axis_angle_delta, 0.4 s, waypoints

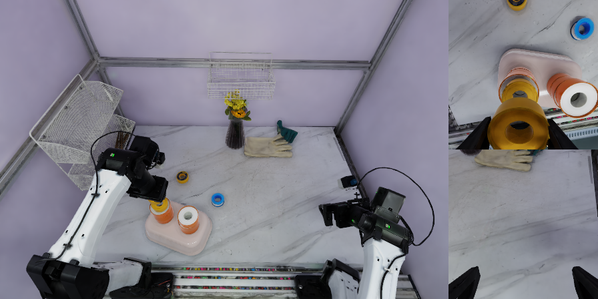R 207 -333 191, 69 12 -71, 17 -99 0, 95. L 222 261 227, 19 -5 -98, -20 -98 1, 54. Camera -139 36 880, 65 0 -76, 1 -100 0

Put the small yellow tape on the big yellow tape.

right position: 0.0 0.0 0.0; rotation: 0.22 -0.70 0.68 0.1; gripper: 9.6
left position: 0.1 0.0 -2.0; rotation: 0.55 0.82 -0.17 0.6; gripper: 4.3
